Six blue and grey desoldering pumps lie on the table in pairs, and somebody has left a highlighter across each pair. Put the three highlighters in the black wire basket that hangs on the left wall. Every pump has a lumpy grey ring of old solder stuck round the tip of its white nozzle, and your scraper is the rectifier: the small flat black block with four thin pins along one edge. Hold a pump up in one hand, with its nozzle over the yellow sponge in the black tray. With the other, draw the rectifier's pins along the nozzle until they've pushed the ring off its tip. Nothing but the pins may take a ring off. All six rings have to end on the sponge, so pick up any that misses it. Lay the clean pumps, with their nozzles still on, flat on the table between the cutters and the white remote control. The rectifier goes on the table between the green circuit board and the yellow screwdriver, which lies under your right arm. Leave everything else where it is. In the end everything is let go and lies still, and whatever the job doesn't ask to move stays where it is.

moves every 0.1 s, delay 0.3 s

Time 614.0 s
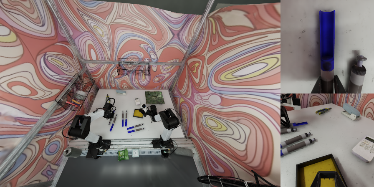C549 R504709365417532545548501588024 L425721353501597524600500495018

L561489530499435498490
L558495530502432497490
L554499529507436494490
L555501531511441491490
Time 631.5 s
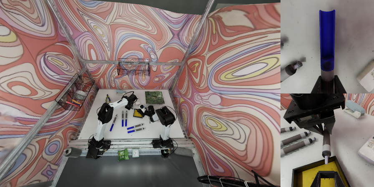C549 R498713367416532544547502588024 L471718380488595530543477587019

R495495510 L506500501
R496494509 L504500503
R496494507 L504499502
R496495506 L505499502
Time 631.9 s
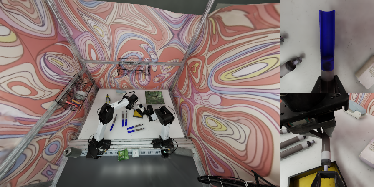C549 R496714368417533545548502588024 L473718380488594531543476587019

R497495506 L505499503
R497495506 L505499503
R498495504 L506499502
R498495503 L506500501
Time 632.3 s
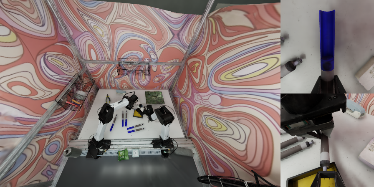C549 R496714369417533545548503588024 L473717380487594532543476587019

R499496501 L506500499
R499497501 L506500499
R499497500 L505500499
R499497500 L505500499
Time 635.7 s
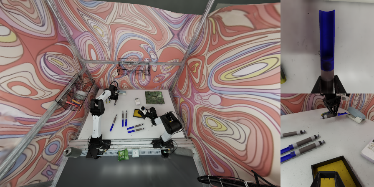C549 R502707356416531544547501588024 L426723408507597523600495493019

L476510500501498506490
L476508499500497506490
L475506499500497506490
L476504499500497506490
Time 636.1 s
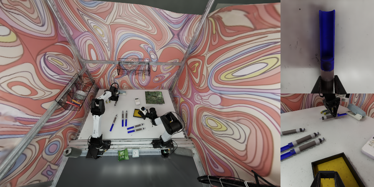C549 R502707356416532545548501588024 L426725409507597524599495491019

L475504499499497506490
L475505498499497506490
L478504497499497505490
L481504497499497504490
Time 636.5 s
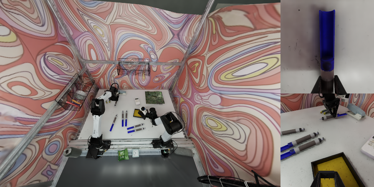C549 R502707356417532545548501588024 L426726409507597525599495491019

L486500500500498503490
L493497502
L499497502
L502497502
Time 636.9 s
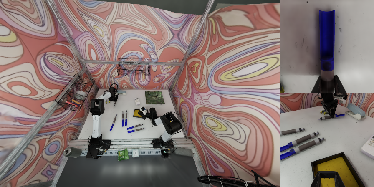C549 R502707356417532545548501588024 L421728408503597523600499493019

L502497501
L502497501
L501497501
L501497501
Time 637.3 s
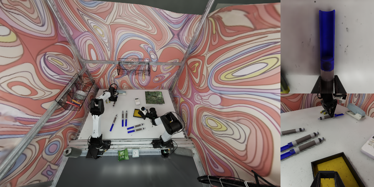C549 R502707356417532545548501588024 L421728408502597523600500493019

L501497501
L501497501
L501497501
L501497501
L501497501
L501497501
L501498501
L501498501
L500498501
L500498501
L500497501500500500514
L501497501500500500514
L500497501500500500512
hold
L499492497
L500482497
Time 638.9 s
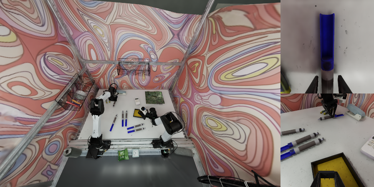C549 R502707356417532545548501588024 L421727409502597525600500493031

L502470495
L505462492
L512460480501499500500
L520461472
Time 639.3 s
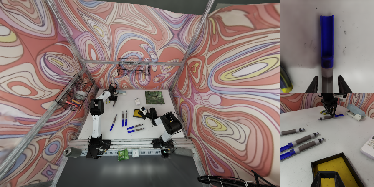C549 R502707356417532545548501588024 L421722409502597524600500493031

L535477454505497500509
L544494442507495501509
L548507436509492501505
L548506446514490500500
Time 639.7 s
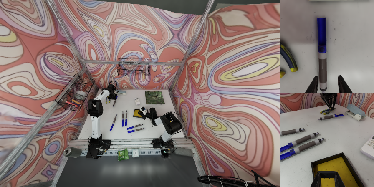C549 R502707356417532545548501588024 L426711402503596527600499492035

L546504454518488499500
L544502455519487499500
L545502455519486499500
L544503454519486498500
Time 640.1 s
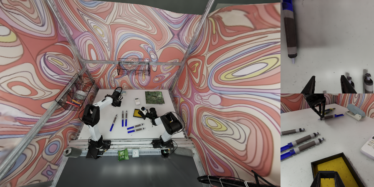C549 R502707356417532545548501588024 L446714374501594533600502494039

L536503460517485498500
L527503466515485499500
L515502480512486499500
L506502488510487500500
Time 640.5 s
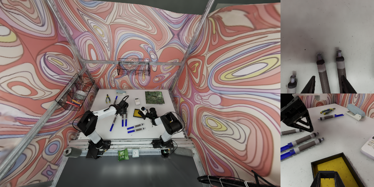C549 R502707356417532545548501588024 L463715356500589546600501497039

L496502496507489501500
L492503500505492501500
L491504501504494502500
L492504501503496503500
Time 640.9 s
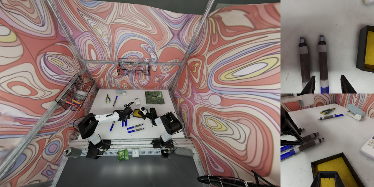C549 R502707356417532545548501588024 L468714352498585552600499505039

L493504501503497503500
L493504500502498503500
L494504499501498502500
L496503500
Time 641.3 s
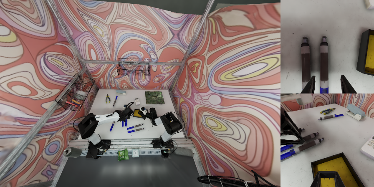C549 R502707356417532545548501588024 L467714352496584554600499508039

L498501500
hold
hold
hold
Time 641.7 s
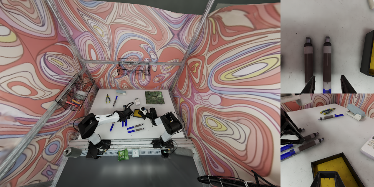C549 R502707356417532545548501588024 L466715352494584554600500510039

hold
L501510500
L501519500
L502527500500501501500
L502532500
L503528501
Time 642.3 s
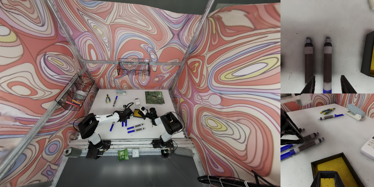C549 R502707356417532545548501588024 L465717352494584555600500510039

L504521503
L505513504
L504510503
L502508501
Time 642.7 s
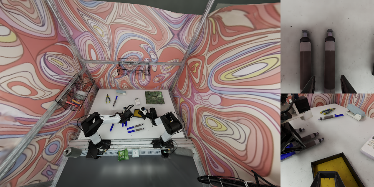C549 R502707356417532545548501588024 L465725351493584554600502509039

L500507500
L499507500
L499507500
L499507499
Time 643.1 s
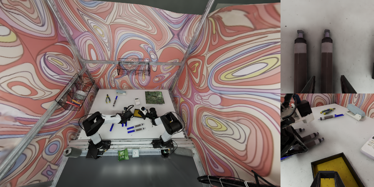C549 R502707356417532545548501588024 L466726352495583555600500509039

L499507499
L499505499
L499503500
L500501500500501500461
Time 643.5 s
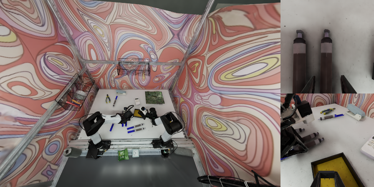C549 R502707356417532545548501588024 L466727352495583555600500509039

L500500500500501500461
L500500500500501500482
L500500500499501500483
L500500500499501500483
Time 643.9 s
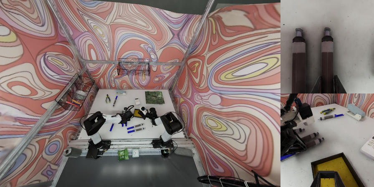C549 R502707356417532545548501588024 L466727352494583555600500509018

hold
hold
hold
hold
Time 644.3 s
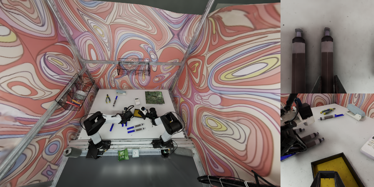C549 R502707356417532545548501588024 L466727352494583555600501509018

L501485499
L501471499
L503460501500508499490
L507452506501515498490
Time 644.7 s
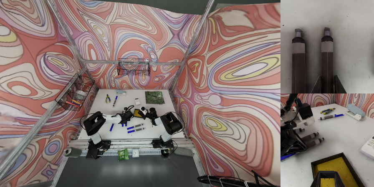C549 R502707356417532545548501588024 L466727352494583555600501508018

L510460512501530498490
L512471516501542499490
L516481517501552499490
L522484516501558498490
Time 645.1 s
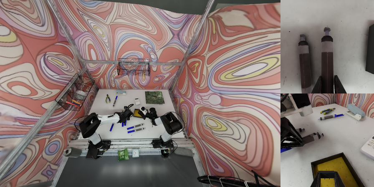C549 R502707356417532545548501588024 L466718352500584554600502497018

L527485515502562496490
L530483515504564494490
L533483517504565493490
L532487515504566493490
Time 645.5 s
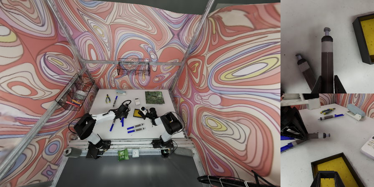C549 R502707356417532545548501588024 L466717356522588543588501453018

L529492511503566493490
L526495506502566493490
L522498502500565494490
L520499499499565494490
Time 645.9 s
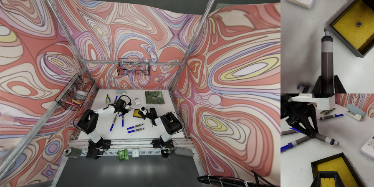C549 R502707356417532545548501588024 L471716364544587523548499412018

R494501503 L516499494498558493490
R489501506 L511499489496551494490
R483501511 L505497483495538494490
R478499516 L504494483494528494490
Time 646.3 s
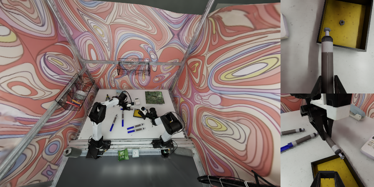C549 R502707356417532545548501588024 L477718371550587496490501401018

R478496517 L502492482493517495490
R481496516 L502492485493509495490
R486496513 L503492487494504495490
R490496512 L504491490494502495490
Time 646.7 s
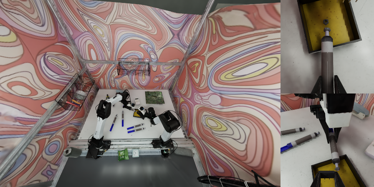C549 R497709358416533543546501589024 L477720371546586480458501409018

R493495510 L505492492494501495490
R495495509 L505492492494500495490
R495495507 L505493495495499495490
R495496507 L503495496497499496490
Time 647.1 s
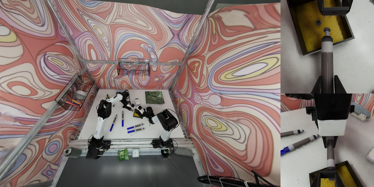C549 R494709360417533544547501588024 L477719369545586476455500411018

R495495507 L502497499
R495495507
R496496505
R498498503
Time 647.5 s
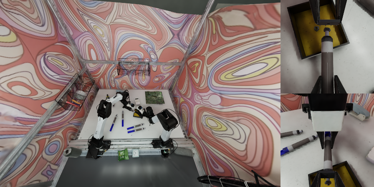C549 R494709360417533544547501588024 L478718368549583474455498411018

hold
hold
hold
hold
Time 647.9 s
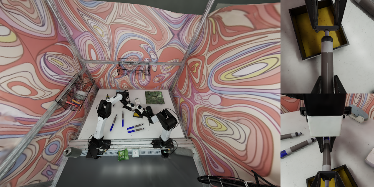C549 R493708361417532545548501588024 L478717368550583473455498411018

R500503499
R501506498
R501509498
R502511497
R502511496
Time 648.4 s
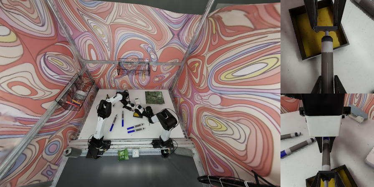C549 R493708362417532546548501587024 L478717368550583473455498411019

R503510496
R503508495
R503508494
R504508494
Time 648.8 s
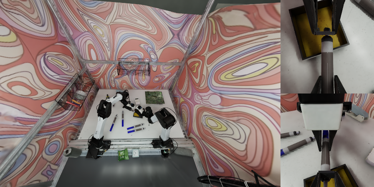C549 R493710362417531546548500588024 L478717368550583474455498411019

R504508494
R504508493
R504509493
R504508494
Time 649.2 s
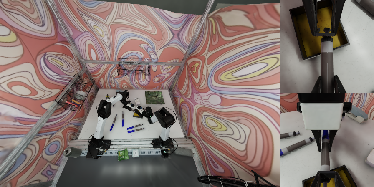C549 R493710363417530546548499588024 L478717368550583474455499411019

R503507496497499499490
R502505498
R501503499
R500502499
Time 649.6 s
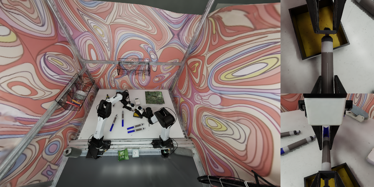C549 R494712361417531546548500588024 L478718368550583473455498411019

hold
hold
hold
R501501499 L498499501500500501490
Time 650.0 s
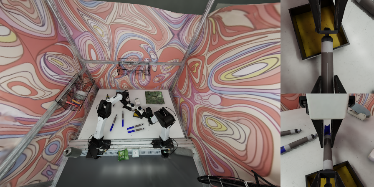C549 R493712360416532545548501588024 L478718368550583473455498411019

R503502499499501499490 L496499502501500502490
R504503498498501499490 L494498503501499503490
R506503497497501498490 L493497505501499503490
R507503496497502498490 L492496506502498504490
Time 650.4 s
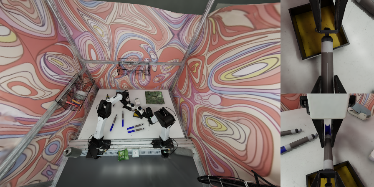C549 R493713360416532544547501588024 L478718368549583474455498411019

R508503496497502498490 L491495507502498504490
R510504496497502497490 L489495509503498505490
R512505495496503497490 L487494511504497505490
R513507495495503497490 L485494513505497506490
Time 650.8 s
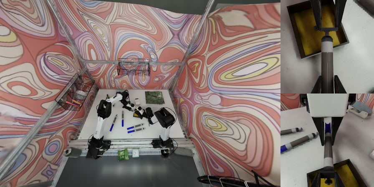C549 R494713360416533544547502588024 L478718368548583473455497411019

R514509494495503496490 L482495515505496507490
R515511494494503496490 L479495517506496509490
R516512494494504495490 L477494519507496509490
R517514493493504495490 L474495521508495510490
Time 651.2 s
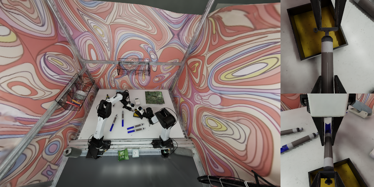C549 R494712359416533543547503588024 L478717367549583472455497411019

R518517492492504494490 L471496522508495511490
R518518492492504494490 L470496523508495512490
R517518492492504494490 L469495524509495512490
R517520492492504494490 L468497524509495512490
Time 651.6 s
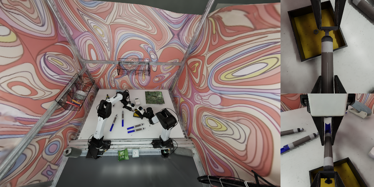C549 R495711359416533543547504588024 L479717367549583472455496411019

R517522491491504493490 L468499524509495513490
R516521492491504494490 L469498524509495512490
R507506498498502497490 L484493515506497506490
R503497502502502499490 L497491506504499503490
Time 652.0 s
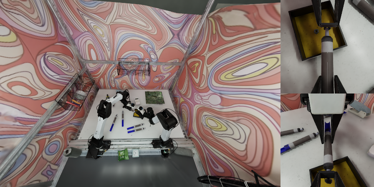C549 R499715357418538543549507587024 L474717370544586475457496410019

R502495503503502499490 L502490503504500501490
R502495503503502499490 L502490502503500501490
R502495503503501499490 L502491501
R501496502 L501494502
